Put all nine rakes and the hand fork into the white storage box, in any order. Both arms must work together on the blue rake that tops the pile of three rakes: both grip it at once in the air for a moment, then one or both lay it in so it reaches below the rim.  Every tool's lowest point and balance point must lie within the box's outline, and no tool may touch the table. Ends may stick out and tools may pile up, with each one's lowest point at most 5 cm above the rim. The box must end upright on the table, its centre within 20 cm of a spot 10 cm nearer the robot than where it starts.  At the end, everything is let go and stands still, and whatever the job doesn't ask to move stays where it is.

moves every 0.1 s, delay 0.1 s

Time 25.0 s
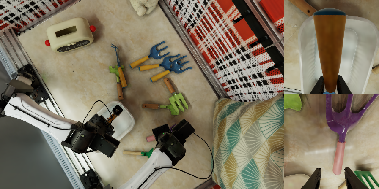C587 R522709213495600500536502407038 L463698226511599510571499430018

R504489489499506494500
R504487492500505495500
R503487495501504495500
R501487496501504496500
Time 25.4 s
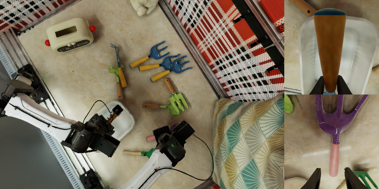C587 R523709211498600498534499406038 L463698226511599510571499430018

R500487496502504496500
R500487496502504497500
R500488497502503497500
R501492499
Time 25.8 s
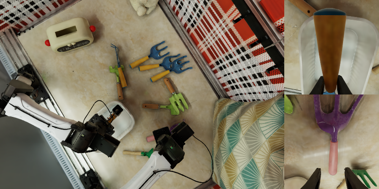C587 R523707210500600499533499405038 L463698226511599510571499430018

hold
R499503499
R499503499
R500502500
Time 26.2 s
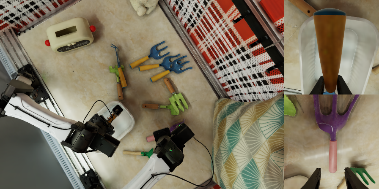C587 R523706210501600500531499405038 L463698226511599510571499430018

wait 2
L501502499
L501505499
L501507499
L500510499
L499513500
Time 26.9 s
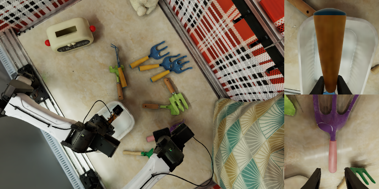C587 R523706210501600499531499405038 L464698226512599510571498430018

L498513501
L499512500
L499512500
L498513500
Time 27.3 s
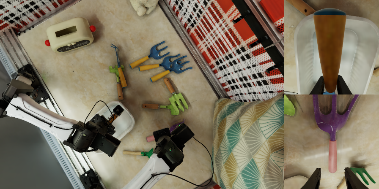C587 R523706210501600499531499405038 L464701226512599510571498430018

L498514501
L498513500
L499511500
L499511500
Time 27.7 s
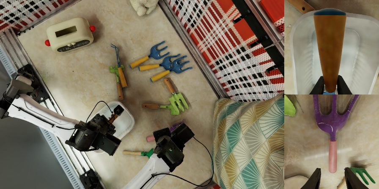C587 R523705210502600500531499405038 L464704226512599510571499430018

L499512500
L498513501
L497513501
L498513501
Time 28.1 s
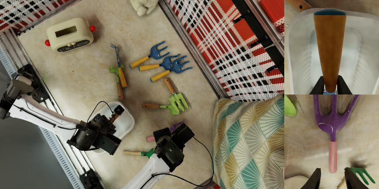C587 R523705210502600500531499405038 L464706226512599510571498430018

L498512500
L498512500
L498513500
L498513501
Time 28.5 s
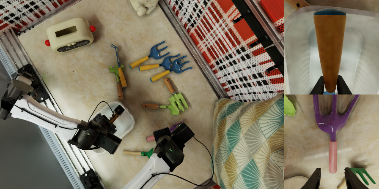C587 R523706210501600500531499405038 L464708226512599510571498430018

L498514501
L498515501
L497515501
L497516501
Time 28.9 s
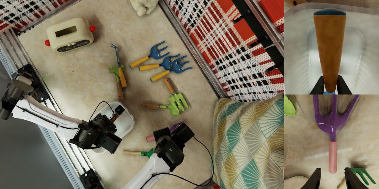C587 R523706210501600500531499405038 L464710226513599509571498430018

L497516500
L498515501
L497516501
L497518501
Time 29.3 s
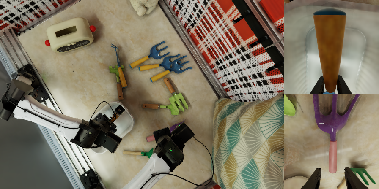C587 R523706210501600500531499405038 L464712226513599509571497430018

L496518501
L497518501
L497519501
L496519501
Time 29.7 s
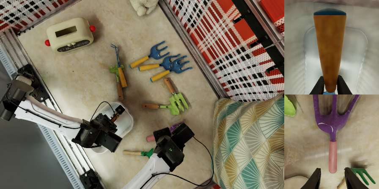C587 R523706210501600500531499405038 L464714226513599509571497430018

L496520502
L496520501
L496519501
L496518502
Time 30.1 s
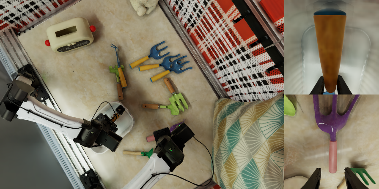C587 R523706210501600500531499405038 L464716226513599509571497430018

L500500500500500500490
hold
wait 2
R501514498499500502500 L501500499500500499515
R502526497499500503500 L501500499500500499515
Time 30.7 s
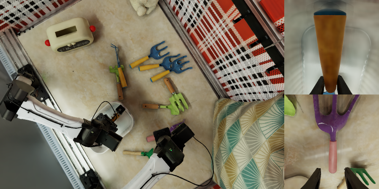C587 R523706210501600500531499405038 L464716226513599508571497430018

R503529497499500503500 L501501499500500499513
R501531498
R500527501
R500523502
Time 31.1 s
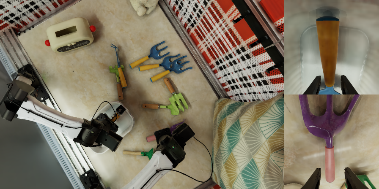C587 R524713208498600497531498405038 L465716226514599508571496430031

R500521502
R500519502
R499517502 L499501502
R499516502 L499501502
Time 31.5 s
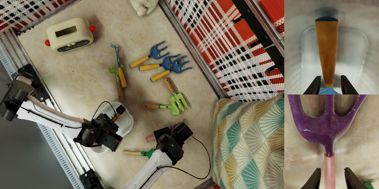C587 R524718208499600497531498405038 L465716225514599508571495430031

R499515501 L499501501
R498515501
R498514500 L498501501
R498511500
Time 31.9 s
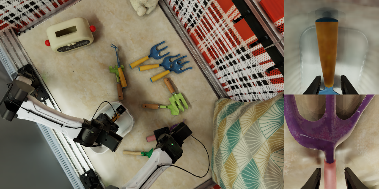C587 R525721209499600498531498405038 L465716226514599508571495430031

R498508500
R497506500
R497506500
R497506499
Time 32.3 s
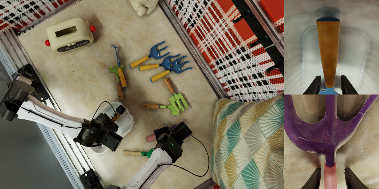C587 R525722209500600498531498405038 L465716226514599508571496430031

R497505500
R498503500
R499502501
hold
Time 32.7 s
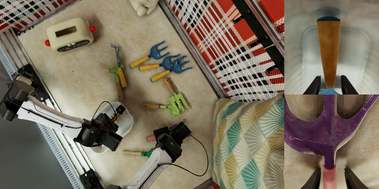C587 R524724209499600498531498405038 L465716226514599508571496430031

hold
hold
hold
R499500500500500501462 L499484499
R499500500500500501462 L497469498
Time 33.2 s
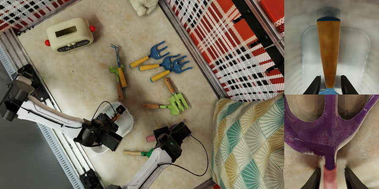C587 R524724209499600499531499405029 L464716226514599508571496430031

R499500499500500500480 L497459498
R499500499499500500480 L498451504499497499500
R499500498499500500480 L496448511500495500500
L494450517500494501500
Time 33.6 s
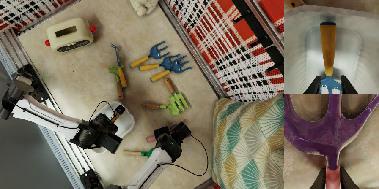C587 R524724209499600499531499405021 L465708226514599508572496431031

L496463529501490502500
L497478542501486502500
L499488549501483503500
L499492536501487502500
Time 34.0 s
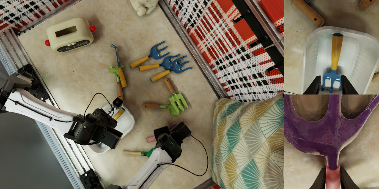C587 R524724209499600499531499405021 L465699234512599510579497438031

R499488499 L499494534501488501500
R499476499 L499495536501487501500
R499464499 L500495542501485501500
R500465501 L501493535501488500500
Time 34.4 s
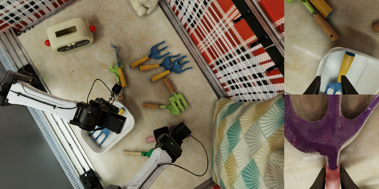C587 R523723208497600497531499405021 L466699245508599513587499450031

R503457503502500498490 L501493536502487500500
R503449502502500497490 L500493536502487500500
R504439502503500497490 L500494542502485500500
R503447503503500496490 L500494534502488500500
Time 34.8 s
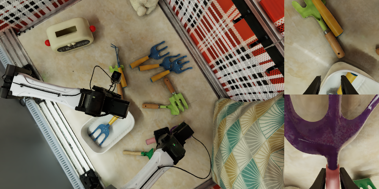C587 R523715208495600496531498405021 L468699257506599515593500463031

R498446501503500497490 L500494536502488500500
R494444499503499497490 L500495536502487500500
R494436500503499496490 L502495541502485500500
R495444500504499496490 L502495534502488500500
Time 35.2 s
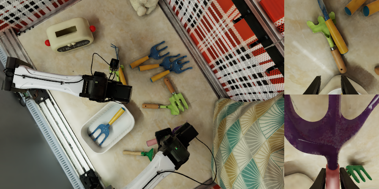C587 R524704209495600496531498405021 L469699269504598517597500476031

R482451500504497495490 L503496535503487500505
R467460500504494495490 L504499535503487501505
R458462502505492494490 L505502541503485501500
R468467504506493494490 L503504534503488502500
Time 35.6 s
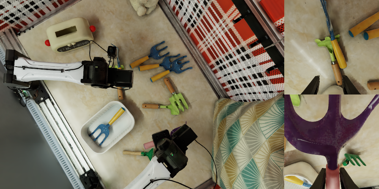C587 R518695208496600497534498406021 L471697281504598520599498490035

R471475505507493493490 L502506535503487503500
R470485505507493493490 L502505535503487503500
R462490506507492493490 L505505540503485502500
R472486510508493492490 L502505535503488502500
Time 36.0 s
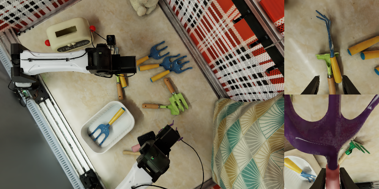C587 R505692207497600497542499409021 L472697292502597523600497504035

R474485513509494490490 L499505522502492503500
R474487512509495490490 L497505507501497503500
R466491509509494490490 L499504500500499503500
R474488510509495491490 L499505499
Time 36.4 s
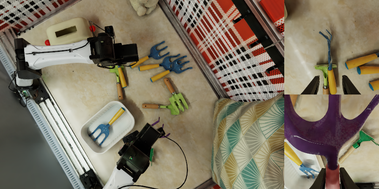C587 R493693208500600499551499414021 L473697300500597525599497513035

R476487511510495490490 L499505499
R475489512510495490490 L500505499
R467492510509494490490 L500504499
R474490511508496492490 L500503499
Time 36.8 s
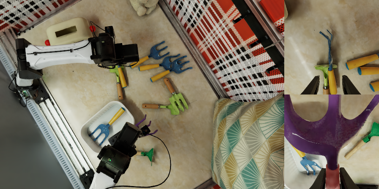C587 R481694209505600502559499419021 L472698300499597525599498513035

R478495511509497492490
R478502511509497492490
R474508509509496492490
R479502512509497493490
